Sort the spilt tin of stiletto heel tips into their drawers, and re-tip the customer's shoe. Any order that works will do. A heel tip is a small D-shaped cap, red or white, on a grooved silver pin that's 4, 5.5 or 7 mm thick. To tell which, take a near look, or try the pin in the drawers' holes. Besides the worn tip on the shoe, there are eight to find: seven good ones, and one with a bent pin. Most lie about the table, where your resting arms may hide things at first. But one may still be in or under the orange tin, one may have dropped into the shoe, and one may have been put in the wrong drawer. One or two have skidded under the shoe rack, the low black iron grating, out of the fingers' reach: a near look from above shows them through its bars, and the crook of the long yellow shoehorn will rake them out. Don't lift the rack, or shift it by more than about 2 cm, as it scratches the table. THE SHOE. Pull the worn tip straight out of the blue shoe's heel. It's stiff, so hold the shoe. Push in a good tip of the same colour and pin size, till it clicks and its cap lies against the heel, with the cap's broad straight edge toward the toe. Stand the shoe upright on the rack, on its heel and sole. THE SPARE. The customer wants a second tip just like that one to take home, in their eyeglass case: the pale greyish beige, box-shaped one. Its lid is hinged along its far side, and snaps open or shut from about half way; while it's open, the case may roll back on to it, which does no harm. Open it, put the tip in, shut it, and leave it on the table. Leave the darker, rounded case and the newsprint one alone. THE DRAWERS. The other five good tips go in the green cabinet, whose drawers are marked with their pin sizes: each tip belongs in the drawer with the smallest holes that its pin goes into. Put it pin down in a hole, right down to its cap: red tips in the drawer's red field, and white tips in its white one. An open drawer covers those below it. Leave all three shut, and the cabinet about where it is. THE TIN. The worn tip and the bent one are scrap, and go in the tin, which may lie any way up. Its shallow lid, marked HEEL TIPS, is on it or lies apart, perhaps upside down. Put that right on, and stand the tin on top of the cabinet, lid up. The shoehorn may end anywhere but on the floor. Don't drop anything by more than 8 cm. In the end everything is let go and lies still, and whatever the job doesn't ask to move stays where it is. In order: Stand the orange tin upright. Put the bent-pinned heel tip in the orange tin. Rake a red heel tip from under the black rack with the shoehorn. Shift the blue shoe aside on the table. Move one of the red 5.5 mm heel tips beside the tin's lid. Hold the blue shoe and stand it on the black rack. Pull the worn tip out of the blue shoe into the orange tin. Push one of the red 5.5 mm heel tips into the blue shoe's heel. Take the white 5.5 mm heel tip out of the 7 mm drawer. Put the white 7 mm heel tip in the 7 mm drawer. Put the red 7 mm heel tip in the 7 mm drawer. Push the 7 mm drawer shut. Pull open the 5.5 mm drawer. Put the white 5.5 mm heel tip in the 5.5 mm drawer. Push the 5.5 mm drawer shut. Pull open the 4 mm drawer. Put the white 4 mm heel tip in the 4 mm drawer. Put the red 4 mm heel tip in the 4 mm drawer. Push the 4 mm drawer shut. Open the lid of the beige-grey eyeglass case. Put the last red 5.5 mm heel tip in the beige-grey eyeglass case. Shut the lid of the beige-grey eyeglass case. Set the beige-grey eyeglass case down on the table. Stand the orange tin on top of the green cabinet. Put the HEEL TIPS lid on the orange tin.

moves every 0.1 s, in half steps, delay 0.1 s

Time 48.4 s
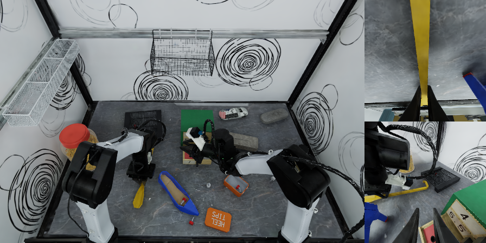C549 R497681375413528541543499590026 L456708344496597477599500485013

hold
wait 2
L498506501
L497512503501498498490
L498514501
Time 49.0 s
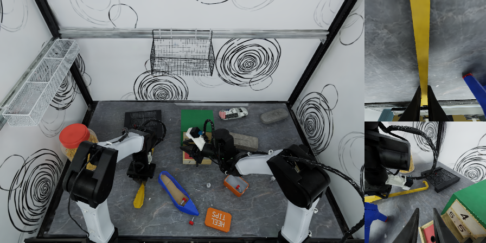C549 R497681375413528541543499590026 L456708344496597477599500485013

L496514499500498500490
L498512506498496499490
L499510512498494501490
L501506523498492501490
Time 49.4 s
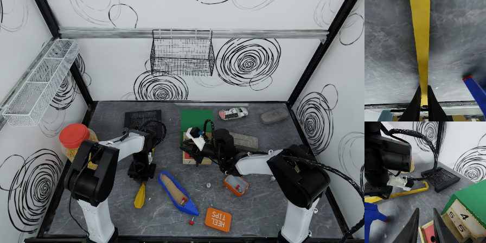C549 R497681375413528541543499590026 L457710345497597476599500486013

L503500532500492500490
L502500530498490499490
L500500523498488501490
L501498525496486501490
